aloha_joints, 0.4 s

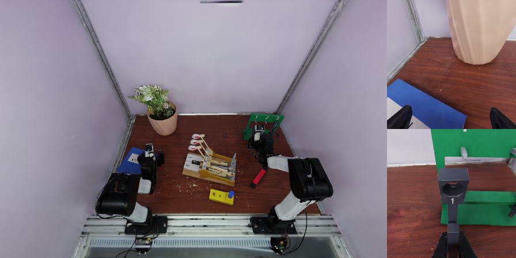R joints 4 97 41 30 6 2, 459 -297 106, 90 -6 -43, -7 -100 0, 10. L joints -3 87 13 58 -14 1, 358 325 95, 94 19 -28, 17 -98 -9, 86. Camera -123 67 884, 64 1 -77, 0 -100 -1
[-0.061, 1.513, 0.222, 1.009, -0.239, 0.021, 1.00, 0.068, 1.689, 0.719, 0.532, 0.106, 0.042, 0.11]

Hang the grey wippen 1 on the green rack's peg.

[-0.061, 1.513, 0.222, 1.009, -0.239, 0.021, 1.00, 0.046, 1.731, 0.774, 0.521, 0.116, 0.043, 0.00]
